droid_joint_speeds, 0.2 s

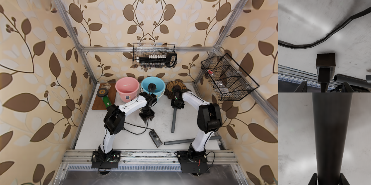R joints 11 107 80 -57 6 27, 364 -252 76, 12 -9 -99, -27 -96 5, 25. L joints -47 117 101 -80 18 -75, 223 1 108, -28 -15 -95, 49 -87 -1, 46. Camera -126 64 888, 63 1 -77, 0 -100 -1

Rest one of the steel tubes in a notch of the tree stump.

[0.02, 0.01, -0.09, 0.12, 0.01, -0.05, 1.00, 0.00, 0.00, 0.00, 0.00, 0.00, 0.00, 0.50]
